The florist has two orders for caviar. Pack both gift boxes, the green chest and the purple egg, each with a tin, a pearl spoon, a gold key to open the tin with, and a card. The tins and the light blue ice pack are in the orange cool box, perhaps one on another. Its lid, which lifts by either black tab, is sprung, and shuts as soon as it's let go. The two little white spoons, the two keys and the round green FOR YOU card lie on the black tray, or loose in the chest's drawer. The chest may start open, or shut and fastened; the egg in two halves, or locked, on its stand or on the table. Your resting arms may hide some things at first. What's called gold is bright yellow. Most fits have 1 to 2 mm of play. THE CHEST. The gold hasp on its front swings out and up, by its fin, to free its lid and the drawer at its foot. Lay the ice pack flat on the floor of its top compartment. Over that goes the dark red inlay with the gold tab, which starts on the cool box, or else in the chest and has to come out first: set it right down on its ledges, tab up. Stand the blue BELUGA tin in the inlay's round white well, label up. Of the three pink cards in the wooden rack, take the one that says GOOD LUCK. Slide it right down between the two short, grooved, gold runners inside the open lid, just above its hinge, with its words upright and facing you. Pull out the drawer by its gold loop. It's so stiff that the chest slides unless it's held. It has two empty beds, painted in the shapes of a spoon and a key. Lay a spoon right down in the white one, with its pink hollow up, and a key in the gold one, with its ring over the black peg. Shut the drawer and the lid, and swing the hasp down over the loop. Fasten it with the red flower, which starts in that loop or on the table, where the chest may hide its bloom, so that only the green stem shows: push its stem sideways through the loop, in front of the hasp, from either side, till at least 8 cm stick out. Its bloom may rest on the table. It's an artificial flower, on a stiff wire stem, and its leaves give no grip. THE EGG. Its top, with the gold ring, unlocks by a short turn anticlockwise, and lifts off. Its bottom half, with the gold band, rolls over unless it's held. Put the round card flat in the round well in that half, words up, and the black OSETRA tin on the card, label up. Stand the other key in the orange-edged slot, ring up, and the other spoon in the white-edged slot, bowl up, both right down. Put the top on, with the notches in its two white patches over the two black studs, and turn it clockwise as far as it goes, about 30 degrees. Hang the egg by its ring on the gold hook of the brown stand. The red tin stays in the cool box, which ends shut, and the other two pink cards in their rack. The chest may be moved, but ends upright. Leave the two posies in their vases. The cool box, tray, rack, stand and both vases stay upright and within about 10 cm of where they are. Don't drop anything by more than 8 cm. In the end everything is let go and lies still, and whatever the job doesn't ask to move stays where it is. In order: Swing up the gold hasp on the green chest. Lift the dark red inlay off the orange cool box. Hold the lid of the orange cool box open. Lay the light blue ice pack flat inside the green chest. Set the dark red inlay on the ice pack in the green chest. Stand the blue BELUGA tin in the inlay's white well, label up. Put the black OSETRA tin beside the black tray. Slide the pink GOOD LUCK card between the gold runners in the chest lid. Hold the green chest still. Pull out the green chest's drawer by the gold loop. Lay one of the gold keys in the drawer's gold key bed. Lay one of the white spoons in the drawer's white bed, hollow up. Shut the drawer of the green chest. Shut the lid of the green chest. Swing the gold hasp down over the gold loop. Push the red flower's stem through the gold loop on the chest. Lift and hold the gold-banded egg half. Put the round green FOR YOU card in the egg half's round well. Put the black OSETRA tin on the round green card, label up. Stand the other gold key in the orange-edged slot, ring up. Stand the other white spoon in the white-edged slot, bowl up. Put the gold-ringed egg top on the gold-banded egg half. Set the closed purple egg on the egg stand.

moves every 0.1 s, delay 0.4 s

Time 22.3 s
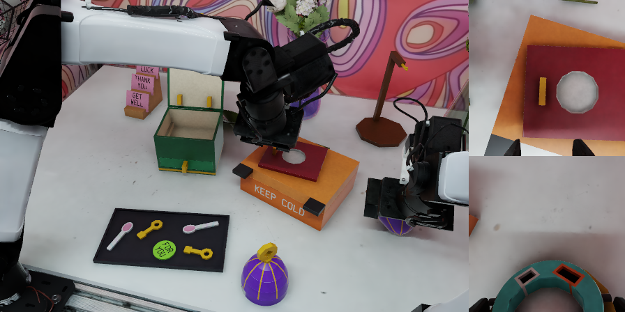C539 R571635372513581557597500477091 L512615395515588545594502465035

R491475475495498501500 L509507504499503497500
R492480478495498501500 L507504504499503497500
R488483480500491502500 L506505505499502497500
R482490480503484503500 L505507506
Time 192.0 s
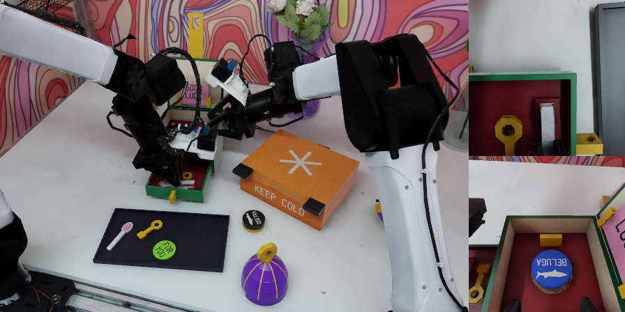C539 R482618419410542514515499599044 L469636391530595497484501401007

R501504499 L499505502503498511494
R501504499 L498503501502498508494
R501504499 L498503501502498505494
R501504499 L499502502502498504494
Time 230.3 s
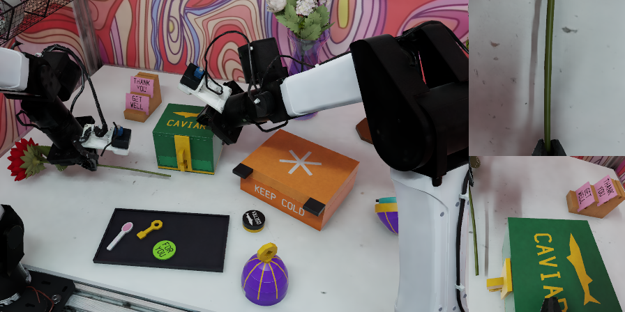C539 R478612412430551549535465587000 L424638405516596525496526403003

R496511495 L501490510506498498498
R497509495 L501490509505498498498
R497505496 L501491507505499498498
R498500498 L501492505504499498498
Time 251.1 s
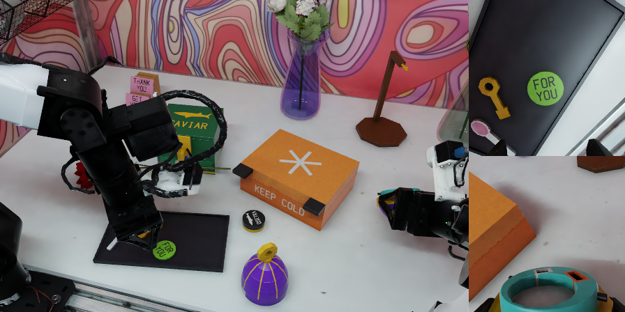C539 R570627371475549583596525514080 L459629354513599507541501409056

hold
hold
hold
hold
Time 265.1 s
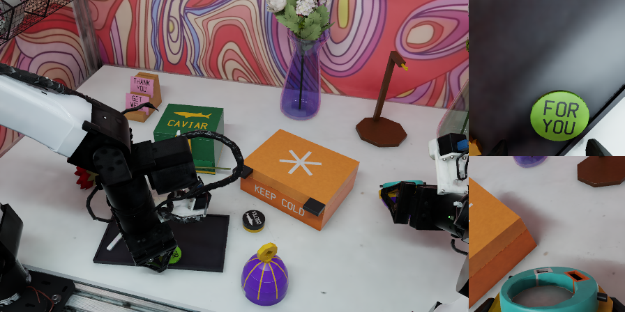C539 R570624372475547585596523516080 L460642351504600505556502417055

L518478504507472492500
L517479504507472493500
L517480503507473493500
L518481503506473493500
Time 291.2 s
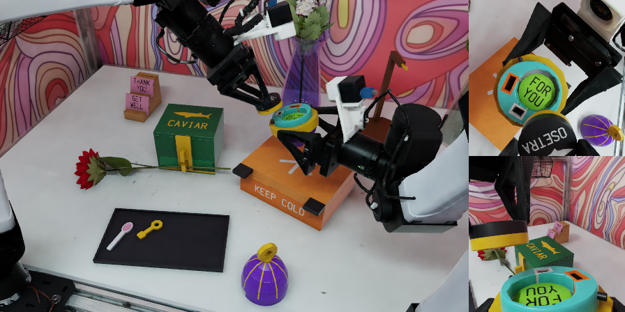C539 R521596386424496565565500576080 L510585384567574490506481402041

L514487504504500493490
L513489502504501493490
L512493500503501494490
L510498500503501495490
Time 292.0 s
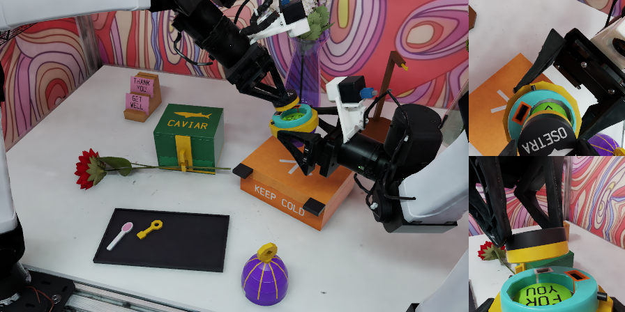C539 R521596386424496565565500576080 L516587387570571490508479403041

L507492502503500496490
L507491502503500496490
L506490502503501496490
L506491502503501496490
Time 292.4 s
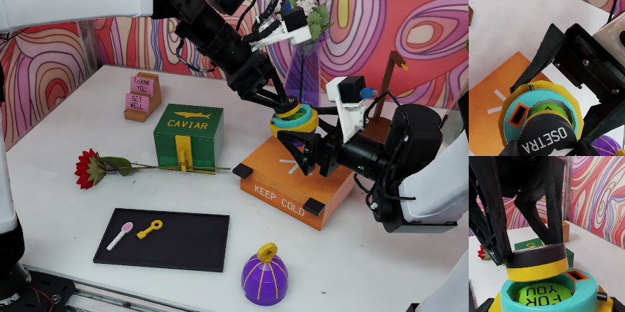C539 R521596386424496565565500576080 L517588386570571490508479403041

L505491502503501496490
L504492501502500497490
L503493500
L502495500
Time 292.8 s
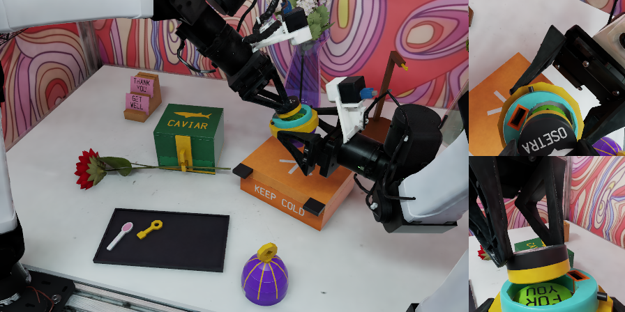C539 R521596386424497565565500576080 L517588387571570490508479403041

L501495500
L500496501
L500496501
L500496501
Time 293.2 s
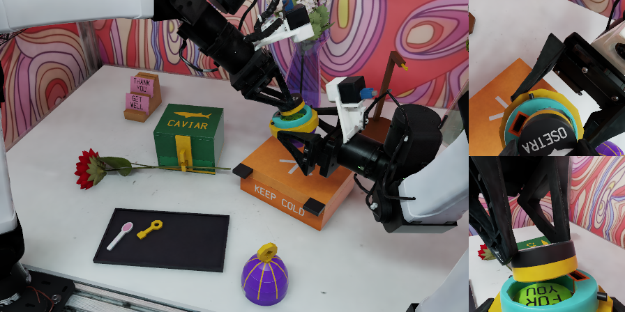C539 R521596386424497565565500576080 L518587387572569491507480402041

L500497501
hold
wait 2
L500502499500500499490
L501504499500499497490
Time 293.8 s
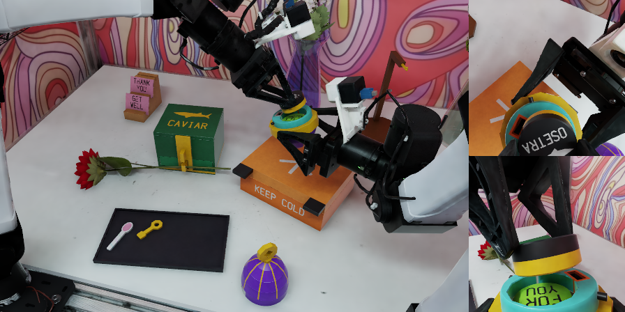C539 R521596386424497565565500576080 L519586387573568491506481402041

L501507498500499497490
L499509496499499497490
L499504495
L499500494500500497490
R500497500 L497500495
R500497500 L494500496
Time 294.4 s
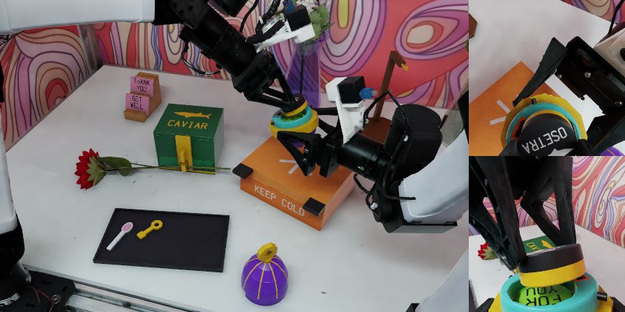C539 R521596386424497565565501576080 L519589387573568492508480402041

R500497500 L492502496
R500497500 L490503496500501500490
R500497500 L492504494500501503490
R500497500 L494505493500502505490
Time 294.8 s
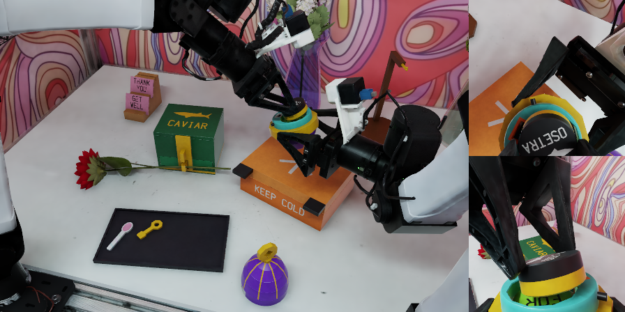C539 R521597386424497565565501576080 L520590387575566492508480402041

R500497500 L495505494500502506490
R500498500 L495506496500502508490
R500498500 L498506498500502508490
R500498500 L500510499500502509490
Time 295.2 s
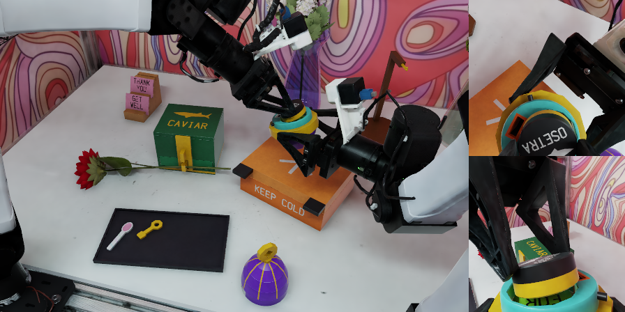C539 R521597386424498565565501576080 L518590386574567492508479402041

L499514499499502508490
L497515498499502507490
L496514498500501506490
L497511499500501505490
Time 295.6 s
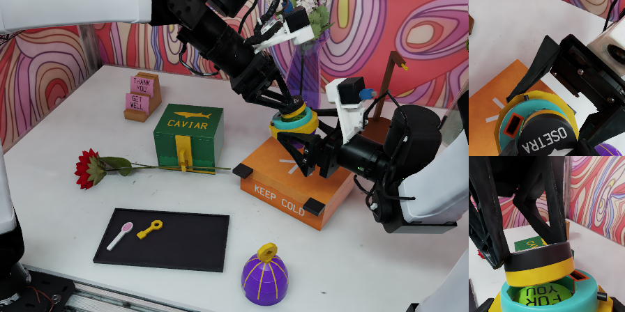C539 R521596386424497565565501576080 L519587386572569491507480402041

L498510500501501504490
L498510500501501504490
L498509500500501503490
L498507499
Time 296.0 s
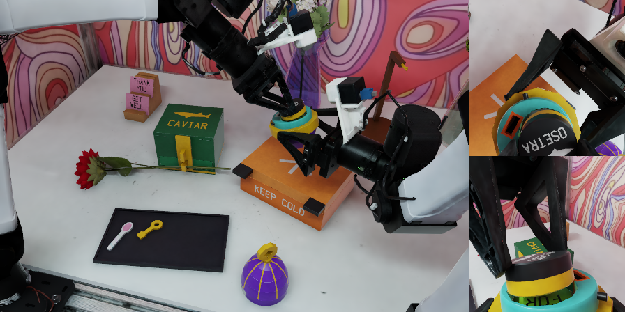C539 R521596386424497565565500576080 L519589385570571490507479402041

L498505499
L498504499
L498504499
L498504499
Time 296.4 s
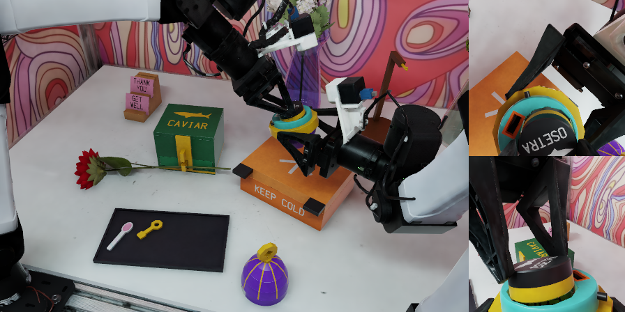C539 R521596386424497565565500576080 L519590386569572490506480402041

L498504499
L498504499
L498504499
L498504499
L498504499
L498504499
L498503499
L498503499
L499503499
L499503499
L499503499
L499503499
R501499501 L499502500
R501498501
R501498501
R501498501
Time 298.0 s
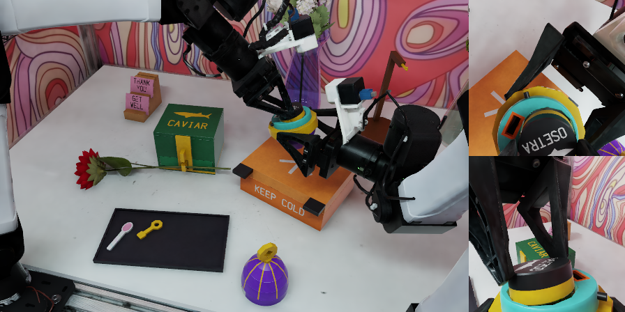C539 R521596385424497565565501576080 L518591385568572490506480402041

R501498501
R501498501
R500498501 L500500500500500500514
R500498501 L500500500500500500510
R500498501 L500500500500500500509
L504495502502500497500
L505493503502500497500
L504493503502500497500
L504494502502500497500
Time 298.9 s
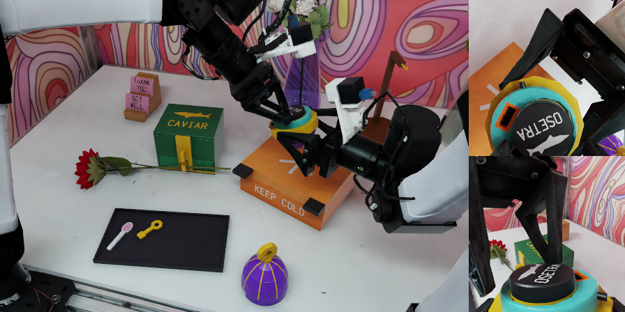C539 R521596386424497565565501576080 L517593385566575488507478403051

L503494501
L496481505501499499500
L489468509500498500500
L476473507499494506500
R500502499 L464486506498491512500
R500503498 L455509498496489518500
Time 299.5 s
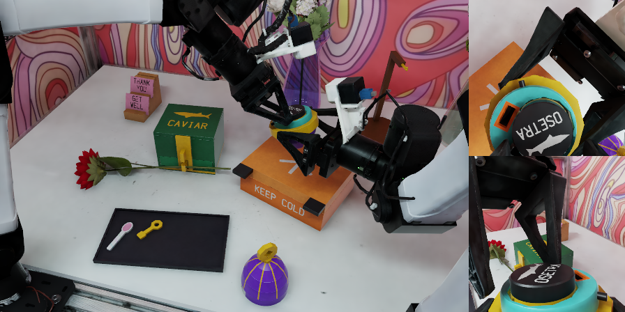C539 R521596386425497566566501576080 L517593385566575488507478403051

R499503498 L453515492496488520500
R499503498 L462508492498490515500
R499503499 L463509491498490515500
R500503499 L464511490498490515500
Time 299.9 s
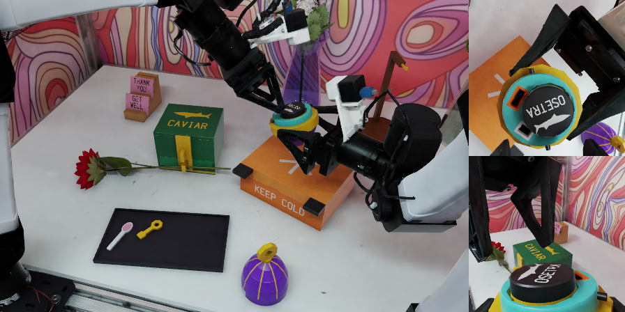C539 R521595386425496565566499576080 L511591386558580489515476404051

R500503499 L468510491499492513500
R500503499 L467512490499491514486
R500503499 L466513490499490515486
R499502499 L471508491499492513493
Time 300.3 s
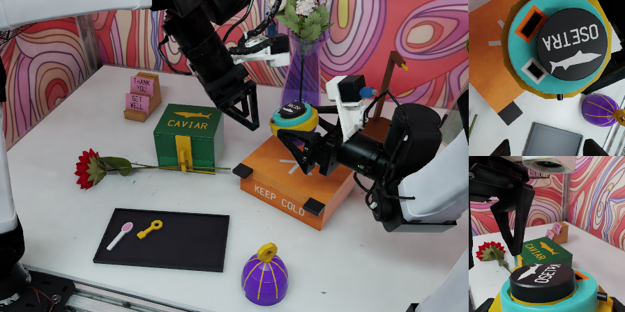C539 R521595386425496565566499576080 L500598384544589490528476407051

R500502499 L469509490499491514500
L467512490498491516500
L471510491499492514500
L469511490498492515500
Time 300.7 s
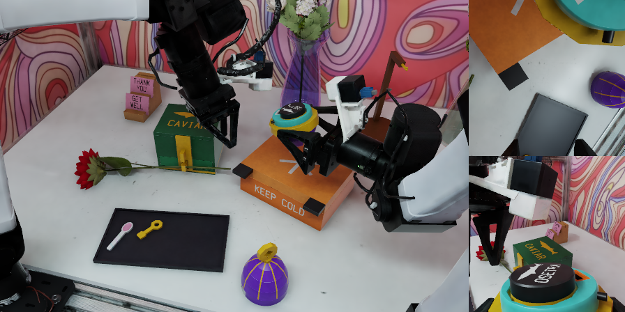C539 R521596386425496565566500576080 L490606381529595489539478411037

L466514489498491517500
L470511490498493514500
L468514489498492516500
L467516489498491517500
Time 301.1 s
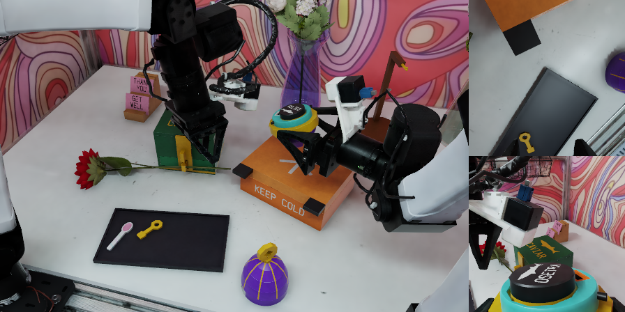C539 R521596386424497565565500576080 L483611379516598488549481415037

L471514490498493515500
L471514490497493516500
L473513492498493515500
L472515491497493515500
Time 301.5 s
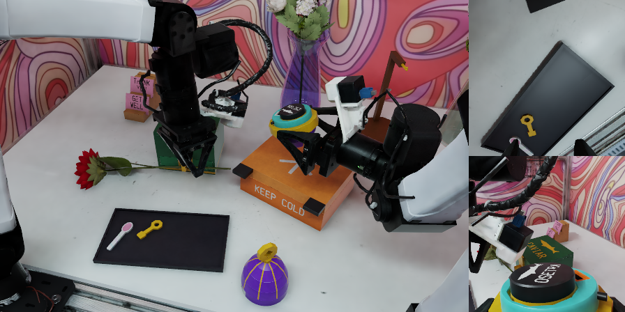C539 R521596386424497565565500576080 L473618376500599484558487420037

L476512493497495513500
L479508494498495512500
L482506494498496511500
L481506493498496511500
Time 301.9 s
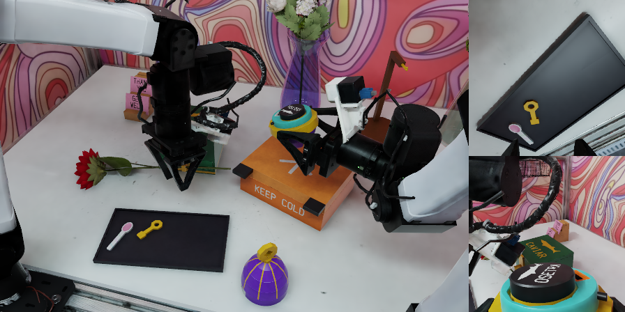C539 R521596386424497565565501576080 L468623374491598482564491424037

L481506494498497511500
L482505494498497510500
L483504494498497510500
L483503494498497510500
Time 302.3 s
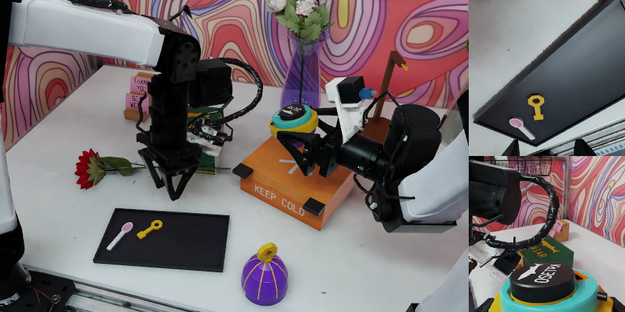C539 R521596386424497565565501576080 L464626373485597479567495426037

L484502495498497509500
L485500495498498508500
L487498495498499507500
L488497495498500506500
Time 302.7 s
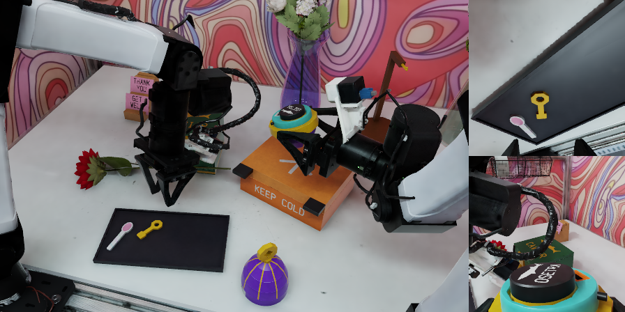C539 R521596386424497565565501576080 L462628372481596478569497428037

L488497496499500506500
L488497496499500506500
L490497496499500505500
L493498497499499503500
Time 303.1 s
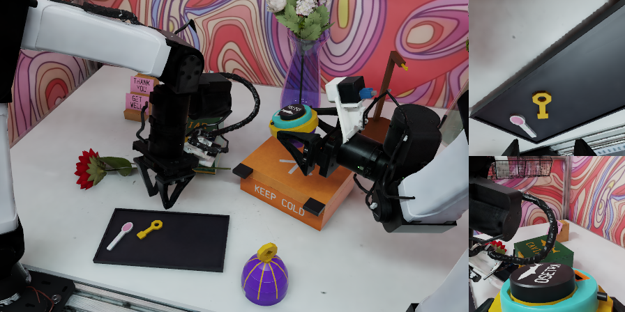C539 R521596386424497565565501576080 L461629371479595477570498429037

L496499498
L498499499
hold
hold
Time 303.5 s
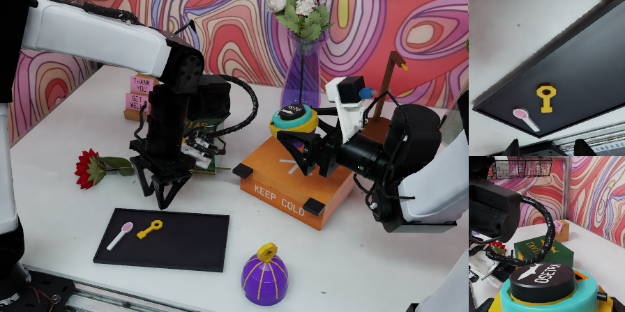C539 R521596386424497565565501576080 L459628371475594476570500429037

hold
L504511503
L507520505
L509524506
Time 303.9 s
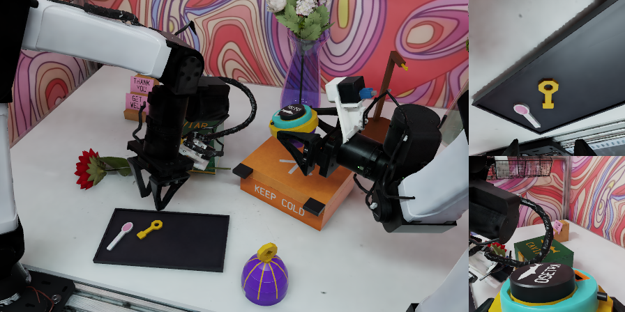C539 R521596386424497565565501576080 L458628370474593476570501429037

L508525505
L506522502502500497500
L505518501502501497500
L505516502502501497500
L506513503502500497500
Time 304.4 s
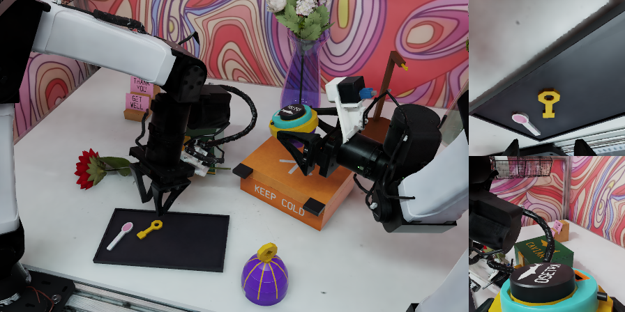C539 R521596386424497565565501576080 L458634370473593474570501429037

L505512503501500497500
L505512502
L505512501
L505510501
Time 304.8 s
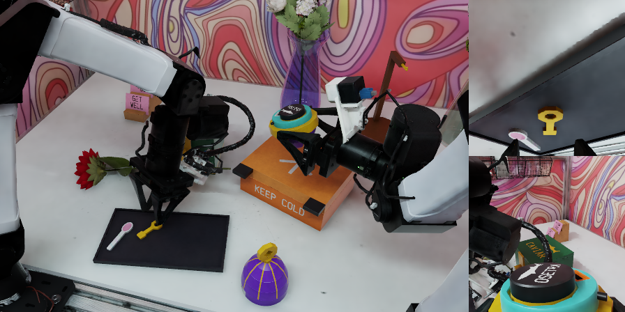C539 R521596386424497565565501576080 L457638370473593475570501429037

L504509501
L504509501
L504508501
L505506502
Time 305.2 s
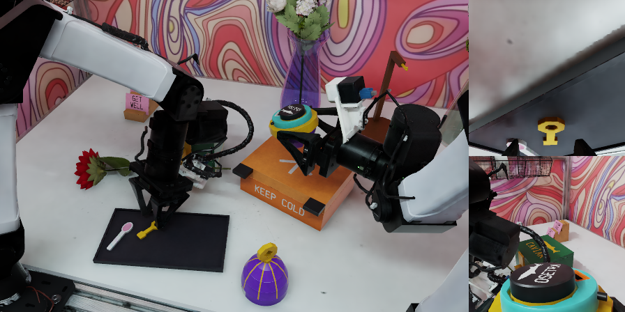C539 R521596386424497565565501576080 L457640369473593475571501429037

L506505502
L505504502
L505504502
L505504501
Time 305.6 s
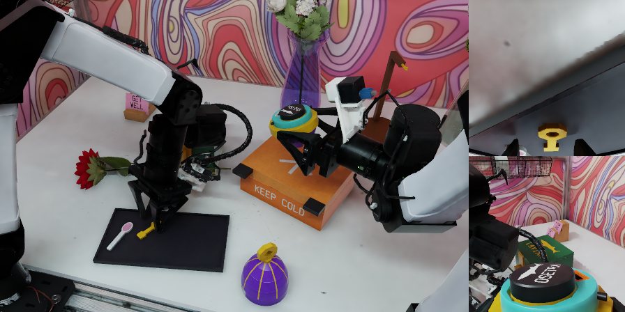C539 R521596386424497565565501576080 L457641369473593475571501429037

L504504501
L503503501
L502501500
hold
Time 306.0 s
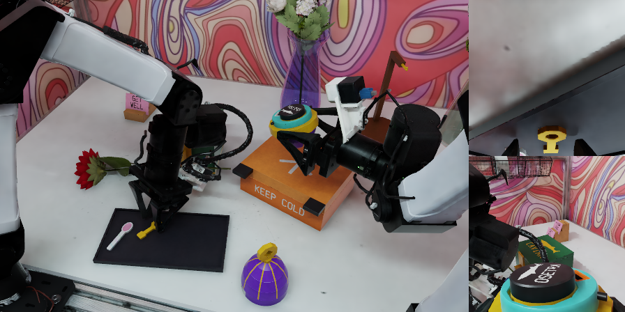C539 R521596386424497565565501576080 L457642369474594476571501429037

hold
hold
L500500499500500501463
L500500499500500501463
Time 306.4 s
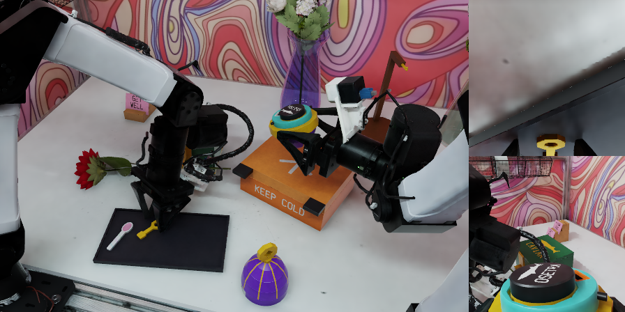C539 R521596386424497565565501576080 L458642370475594476571501429037

L500500500500500501481
L500500500500500501482
L500500500500500501481
hold
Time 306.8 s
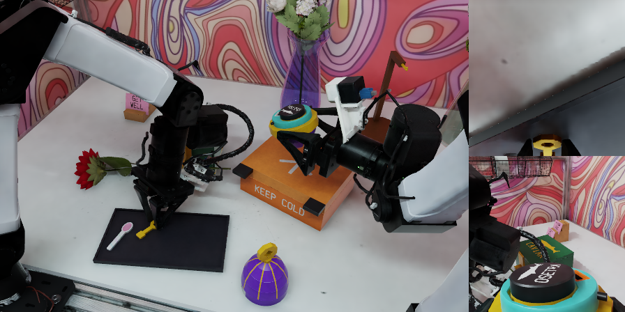C539 R521596386424497565565501576080 L458642370475594476571501429019

hold
hold
hold
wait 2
R505509490495503499490 L499491499
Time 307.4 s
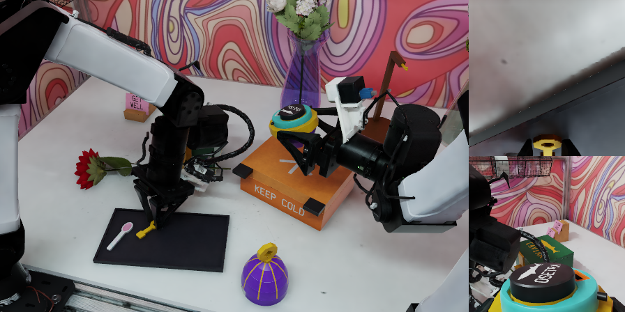C539 R521596386424497565565501576080 L458642370474594476570501429019

R510517481489506499490 L498481499
R514516472484510500490 L498473499
R517512472481513501490 L500467500
R516510481479516502490 L511463505504497493490
R515514489475517502490 L522461510508494486490
R512523498475514502490 L521467510508494486490
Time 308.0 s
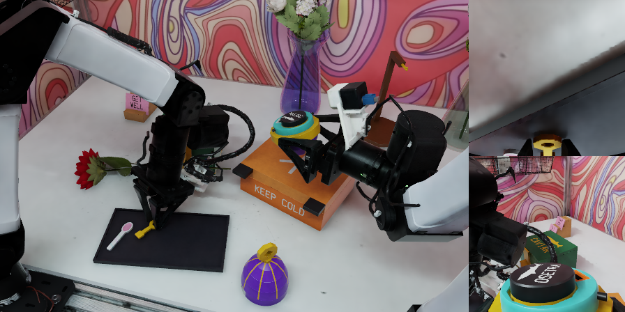C539 R523596378427501568568505573080 L458640369472593475570502429019

R509522503474513502490 L525467511509493484490
R507511505477512501490 L530467512509492483490
R506500506483510501490 L530468512509493483490
R505496505490507501490 L535464516511492481490
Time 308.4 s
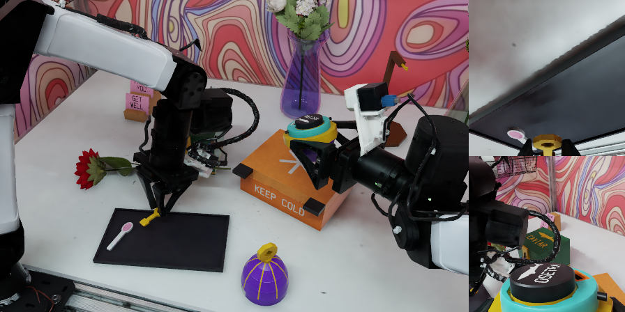C539 R527595372437509577578514561080 L462632372481596479573500432019

R503501504492505501490 L537462517512492480490
R501504503494502500490 L535464517512492480490
R500498503497501500490 L537462518512492479490
R499494503 L538459519513492478490
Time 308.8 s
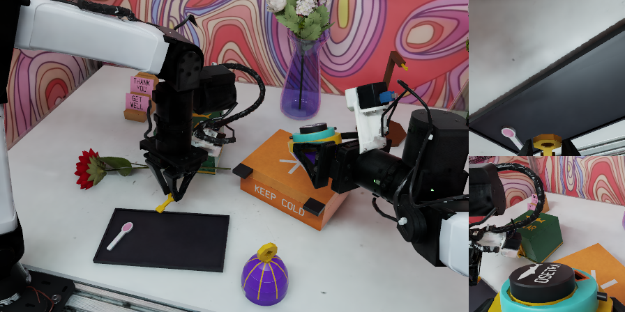C539 R529596373444519581582522552080 L469627374491598484577497436019

R499493503 L537460518512492479490
R499496502 L538457519513492478490
R499499502 L538454521514492477490
L536456521513492478490
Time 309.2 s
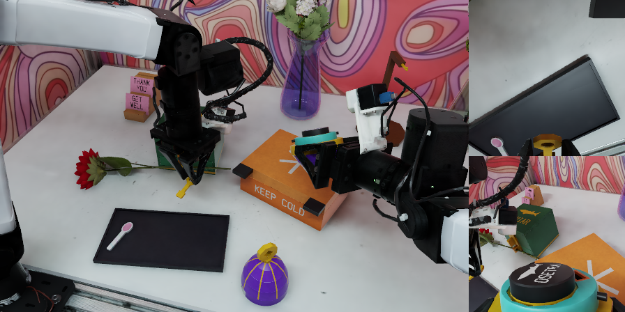C539 R529597373445523581583525549080 L479620379506600494581492442019

L537452522514492477490
R500498500 L539450524515491477490
R500497500 L536450523515492478490
R500498500 L538447524516491477490
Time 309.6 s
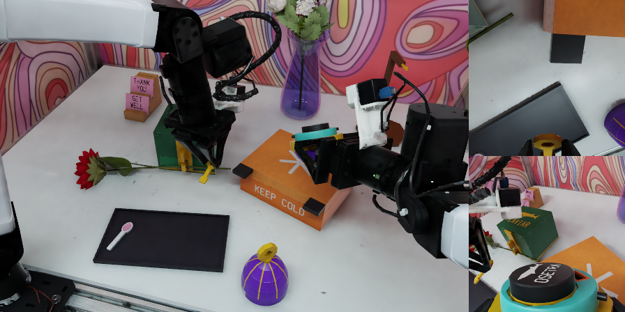C539 R529597374445523580583525549080 L487614382518598501583485446019

L538447525516490476490
L536448523515491477490
L538446523516491476490
L541444522516490476490
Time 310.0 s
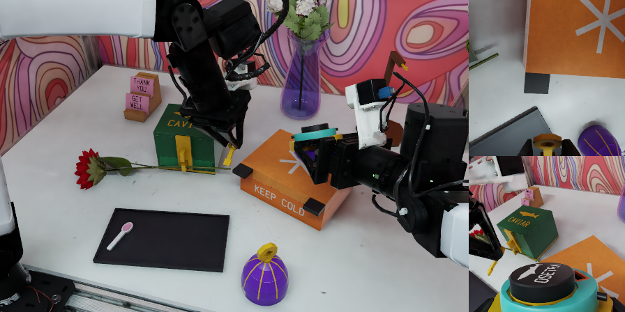C539 R529597374445523581583525549080 L497606386532594513584478451019

L539446521515490477490
L542447517515490476490
L543453515515489477490
L538460512513490480490
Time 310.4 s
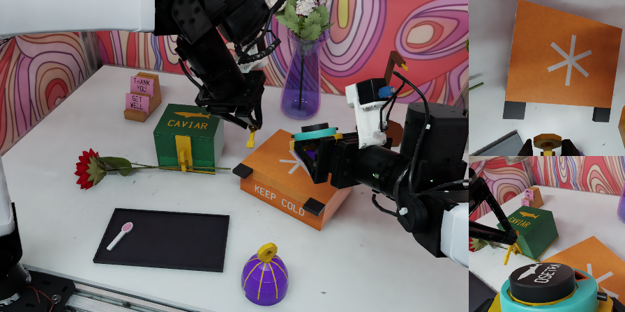C539 R529597374445523581583525549080 L506597389544587524584470454019

L536463508512491480490
L531463507511491480490
L528464505511492481490
L523468506510493483490
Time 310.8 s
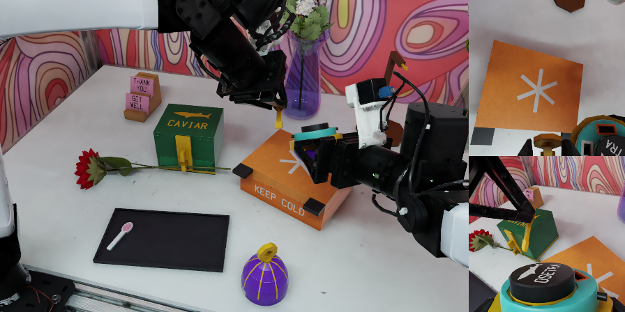C539 R529597374445523581583525549080 L516591389552579534583464457019

L517477506508494487490
L511485507506495490490
L508490506505496492490
L507493504504497493490
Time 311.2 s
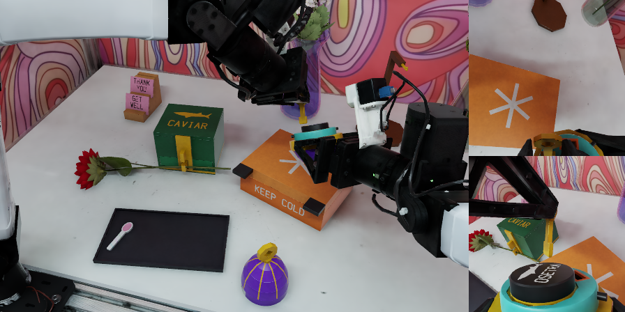C539 R529597374445523581583525549080 L523587387558571541581458458019

L507492503504498493490
L507492502504499493490
L507493500504499493490
L507490501504499493490
